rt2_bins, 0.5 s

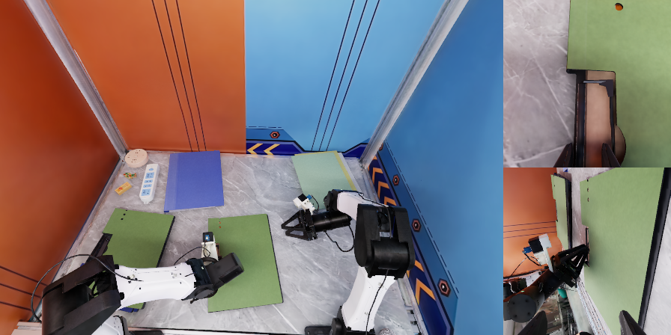R 297 -176 105, -5 94 -35, 1 -35 -94, 55. L 226 76 19, 60 6 -80, 11 -99 0, 22. Camera -56 -40 835, 65 -2 -76, -2 -100 1

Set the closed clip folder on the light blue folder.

0 128 128 128 128 128 128 104 129 128 131 126 126 128 255
